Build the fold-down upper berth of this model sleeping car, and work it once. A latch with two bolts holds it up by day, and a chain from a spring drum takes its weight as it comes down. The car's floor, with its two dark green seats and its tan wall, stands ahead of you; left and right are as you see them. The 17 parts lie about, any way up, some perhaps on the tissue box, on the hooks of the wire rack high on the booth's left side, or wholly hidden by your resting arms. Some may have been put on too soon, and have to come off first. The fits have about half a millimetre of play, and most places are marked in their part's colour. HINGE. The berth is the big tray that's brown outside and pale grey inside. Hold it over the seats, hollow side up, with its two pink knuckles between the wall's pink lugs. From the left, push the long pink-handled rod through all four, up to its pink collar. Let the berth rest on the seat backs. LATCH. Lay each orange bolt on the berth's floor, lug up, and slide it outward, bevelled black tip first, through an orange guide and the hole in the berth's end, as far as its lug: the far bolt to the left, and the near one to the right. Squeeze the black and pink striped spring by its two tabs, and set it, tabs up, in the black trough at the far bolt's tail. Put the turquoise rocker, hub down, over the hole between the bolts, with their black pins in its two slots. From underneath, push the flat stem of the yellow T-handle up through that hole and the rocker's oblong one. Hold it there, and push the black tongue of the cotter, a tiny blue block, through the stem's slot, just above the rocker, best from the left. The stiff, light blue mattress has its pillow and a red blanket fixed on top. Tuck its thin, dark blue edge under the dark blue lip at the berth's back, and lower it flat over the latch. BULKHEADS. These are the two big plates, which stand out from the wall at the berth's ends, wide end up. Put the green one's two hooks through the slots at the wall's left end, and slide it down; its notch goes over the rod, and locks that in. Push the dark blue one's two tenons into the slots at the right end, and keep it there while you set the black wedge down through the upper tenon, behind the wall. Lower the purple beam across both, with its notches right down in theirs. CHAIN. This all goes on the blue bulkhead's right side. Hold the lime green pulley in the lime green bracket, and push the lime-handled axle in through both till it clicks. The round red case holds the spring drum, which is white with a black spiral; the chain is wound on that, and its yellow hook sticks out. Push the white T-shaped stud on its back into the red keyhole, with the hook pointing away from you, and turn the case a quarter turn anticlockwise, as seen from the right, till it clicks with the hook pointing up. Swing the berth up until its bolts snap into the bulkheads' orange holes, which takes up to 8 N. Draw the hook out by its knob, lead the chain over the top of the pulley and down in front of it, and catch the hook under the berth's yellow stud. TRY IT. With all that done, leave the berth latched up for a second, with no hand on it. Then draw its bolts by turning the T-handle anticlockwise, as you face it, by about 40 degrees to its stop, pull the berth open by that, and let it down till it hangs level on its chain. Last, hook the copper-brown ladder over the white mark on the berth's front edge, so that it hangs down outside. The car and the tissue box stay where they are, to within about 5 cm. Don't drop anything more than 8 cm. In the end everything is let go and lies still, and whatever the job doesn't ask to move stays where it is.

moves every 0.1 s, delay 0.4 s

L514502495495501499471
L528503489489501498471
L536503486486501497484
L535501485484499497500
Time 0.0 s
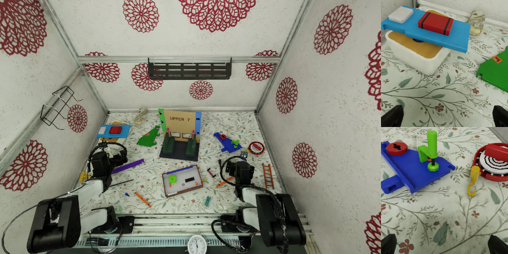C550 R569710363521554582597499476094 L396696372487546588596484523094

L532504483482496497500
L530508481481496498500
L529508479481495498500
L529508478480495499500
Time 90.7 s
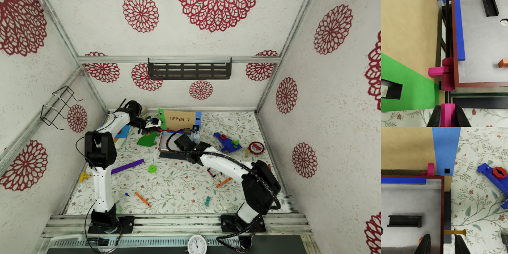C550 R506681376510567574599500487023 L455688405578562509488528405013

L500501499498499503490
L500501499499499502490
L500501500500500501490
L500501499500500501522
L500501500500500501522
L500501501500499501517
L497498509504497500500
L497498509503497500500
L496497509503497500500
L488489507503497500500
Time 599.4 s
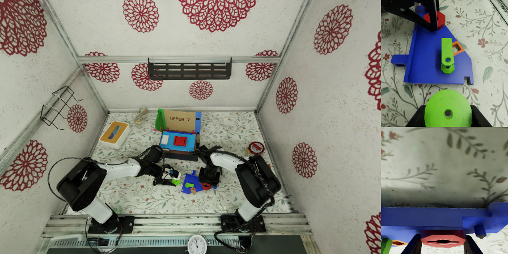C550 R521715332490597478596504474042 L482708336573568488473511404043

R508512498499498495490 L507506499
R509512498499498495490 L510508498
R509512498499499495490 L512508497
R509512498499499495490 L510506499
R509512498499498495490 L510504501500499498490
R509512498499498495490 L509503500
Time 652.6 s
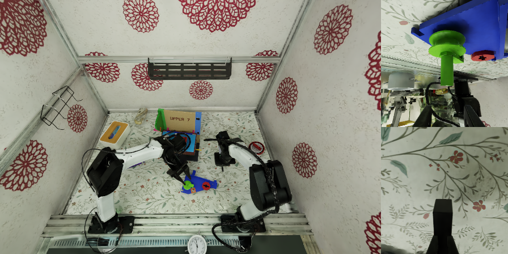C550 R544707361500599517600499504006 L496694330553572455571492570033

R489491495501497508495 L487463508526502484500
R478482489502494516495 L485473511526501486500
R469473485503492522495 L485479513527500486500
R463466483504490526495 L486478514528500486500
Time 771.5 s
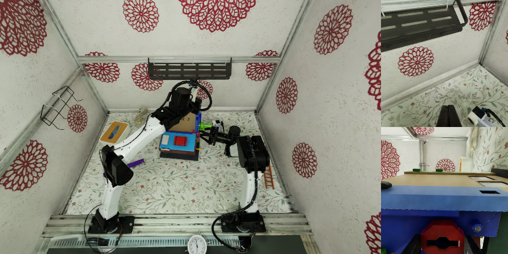C550 R513681396404499527499600500042 L510631411549530582586499449000

L502517501498502501500
L501521500497502502500
L501522500496501503500
L501524500495501504500
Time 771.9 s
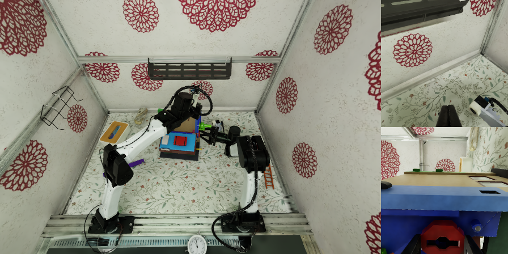C550 R513681396404499527499600500042 L511640411549535580585500448000

L500528500494501505500
L500534500492501506500
L500539499491501508500
L500544499490501509500
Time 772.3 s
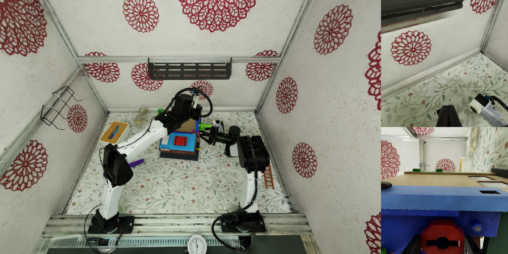C550 R513681396404499527499600500042 L511642411549535580585500448000

L500550499489501510500
L500555499488501511500
L500543499489501509500
L500532499491501508500
L500521500493501506500
L501509501495501504500
L502499503498501502500
L504491504499501500500
L504493505500501500500
L505496506499501500500
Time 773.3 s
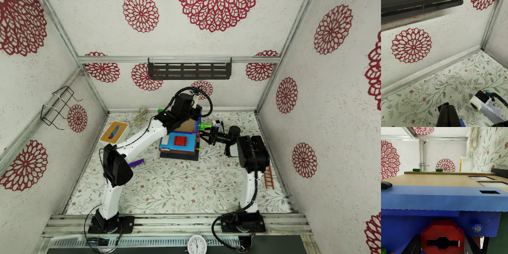C550 R513681396404499527499600500042 L510642410548538579585501448000

L505512506497501502500
L506524507495501504500
L506534507494501505500
L506533508494501505500
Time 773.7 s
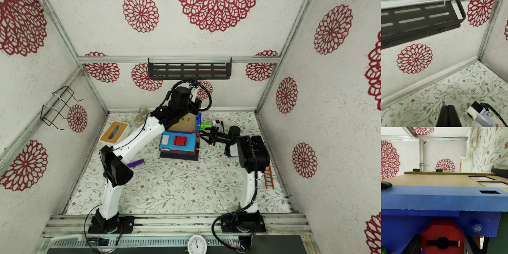C550 R513681396404499527499600500042 L510628410550531581585499448000

L507532508494501505500
L507532508494501505500
L505528507495501504500
L502518504497500503500
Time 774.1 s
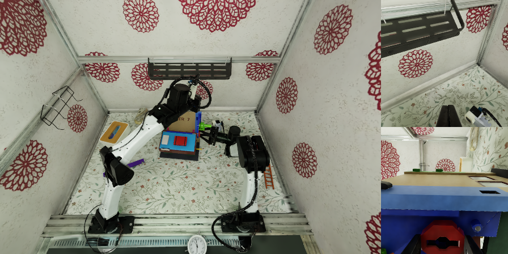C550 R513681396404499527499600500042 L510625409551529581585499447000

L499504501
L498499501
hold
hold
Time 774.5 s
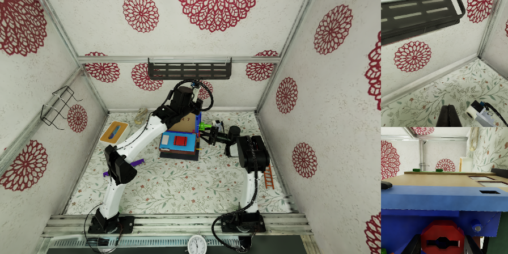C550 R513681396404499527499600500042 L512633411550534579585500447000

hold
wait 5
L500498499
R500500500500500500521 L500497499
R500500500500500500521 L500497499
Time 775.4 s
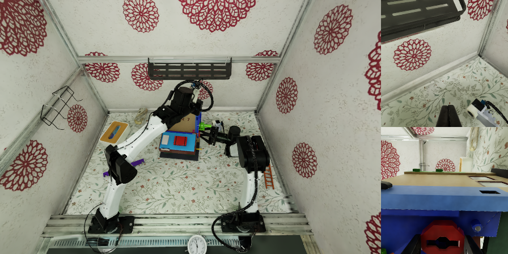C550 R513681396404499527499600500042 L511634411550535579585500447000

R500500500500500500519 L500495499
R496508488497495500500 L500495499
R493513483495492499500 L500495499
R493513483494492499500 L500495499
R494512485494492499500 L500496499
